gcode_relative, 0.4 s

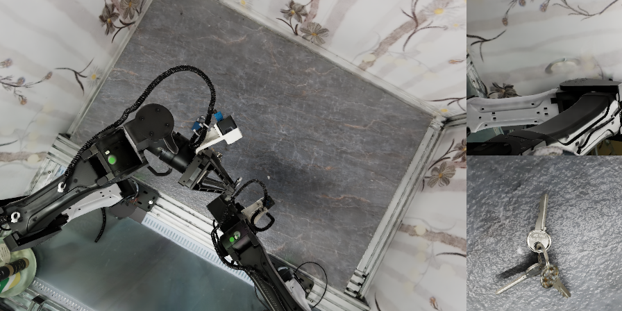R 114 -69 88, 5 -5 -100, -43 -90 3, 24. L 200 18 410, -10 -98 -15, -22 -12 97, 31. Camera 234 31 920, 5 2 -100, 48 -87 1

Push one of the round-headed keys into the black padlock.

T1 G91 G1 X0.0 Y0.0 Z0.0 A0.0 B0.0 C0.0 S24.7
T2 G91 G1 X10.0 Y8.7 Z-42.8 A5.1 B0.8 C-2.6 S18.9
